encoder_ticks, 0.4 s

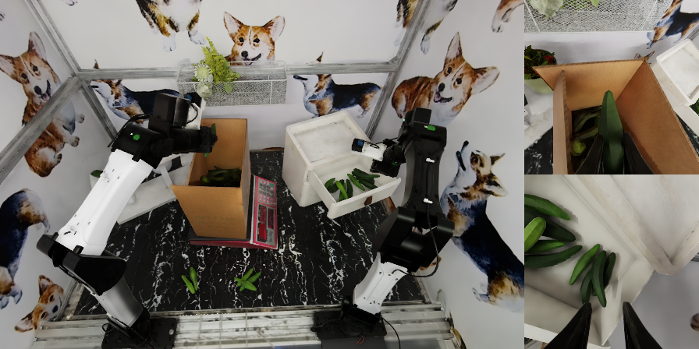R joints -25 104 115 -75 -16 -86, 401 -431 271, 48 7 -88, 81 -42 41, 35. L joints -27 101 122 -57 0 -15, 418 84 389, 72 -36 -59, -30 -93 20, 21. Camera -122 -47 854, 65 -2 -76, -4 -100 -1
1763,3234,3351,1193,1869,1067,35,1737,3199,3436,1396,2043,1874,21

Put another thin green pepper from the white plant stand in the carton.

1769,3250,3365,1181,1916,1050,34,1718,3188,3441,1451,2049,1904,18
